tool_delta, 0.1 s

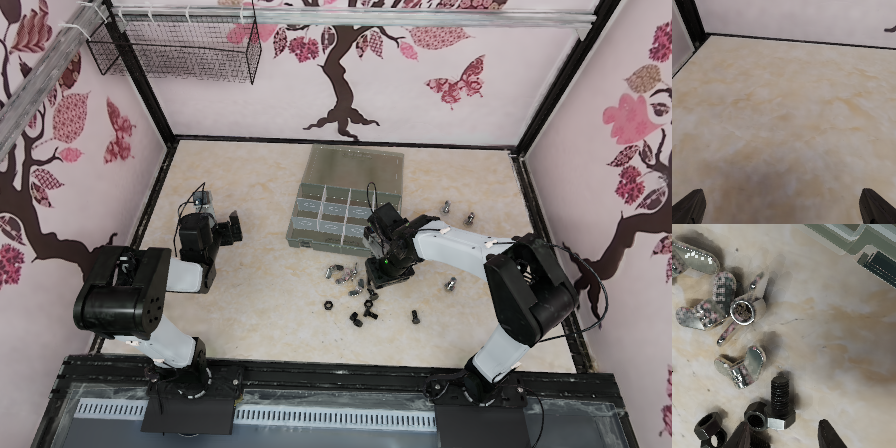R 106 844 391, -25 97 1, 90 23 36, 37. L -307 804 556, -8 39 92, 100 -1 9, 88. Camera 897, 0 83 55, 100 0 0

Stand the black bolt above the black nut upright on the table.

R500500500500500500495 L500500500500500500500
